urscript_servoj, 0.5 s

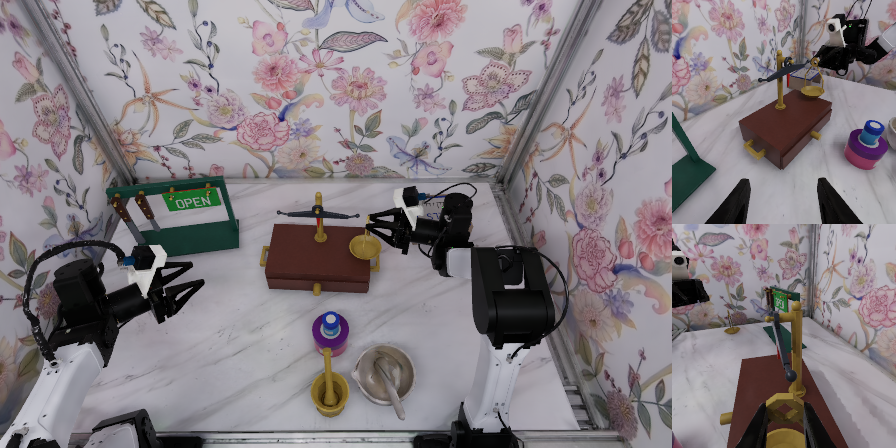R joints 1 113 59 47 -75 -4, 429 -137 186, 24 97 -2, 97 -24 -4, 25. L joints 16 56 29 0 67 24, 276 224 211, 60 -78 -18, -79 -61 1, 48. Camera -144 -53 865, 64 0 -77, -1 -100 0
servoj([0.0109, 1.9635, 1.0335, 0.8279, -1.3156, -0.0631]) # right
rq_move(188) # right
servoj([0.2804, 0.9772, 0.5049, -0.0034, 1.1620, 0.4221]) # left
rq_move(126) # left

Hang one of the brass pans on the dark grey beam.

servoj([0.0383, 1.9817, 1.0743, 0.8512, -1.2790, -0.0551]) # right
rq_move(255) # right
